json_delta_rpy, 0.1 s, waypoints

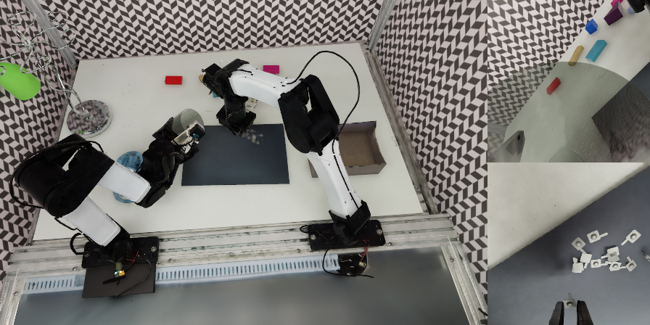R 337 -32 46, -2 -2 -100, -58 -82 3, 10. L 326 133 101, 95 -18 -24, -30 -62 -72, 77. Camera -182 -31 836, 46 -1 -89, -7 -100 -2

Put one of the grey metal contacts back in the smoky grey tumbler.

{"right": {"position": {"x": 0.5, "y": -0.4, "z": 1.4}, "rotation": {"roll": 0.2, "pitch": -0.2, "yaw": -0.3}, "grip": 0.04}, "left": {"position": {"x": -0.1, "y": 0.1, "z": 0.8}, "rotation": {"roll": 0.1, "pitch": -0.3, "yaw": -0.5}, "grip": 0.72}}
